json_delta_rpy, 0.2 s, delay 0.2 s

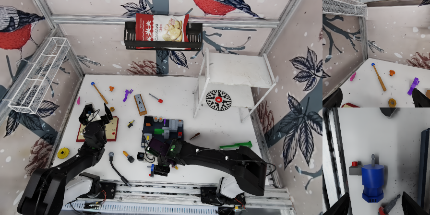R 116 3 80, 4 28 -96, 100 -7 3, 72. L 341 323 208, 93 36 -3, 36 -93 1, 94. Camera -108 -19 932, 54 2 -84, 4 -100 0

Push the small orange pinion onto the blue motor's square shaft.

{}
